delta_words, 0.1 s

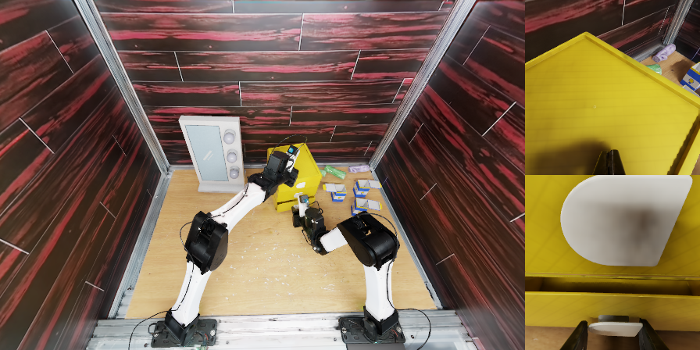R 167 841 535, -24 38 89, 97 1 26, 37. L 128 649 598, 52 47 72, 81 -1 -58, 0. Camera 882, 1 75 66, 100 -1 0

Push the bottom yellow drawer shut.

R left 6 away 12 ccw 1 close 7 L left 5 down 17 near 2 tipnear 2 ccw 1 tipleft 2
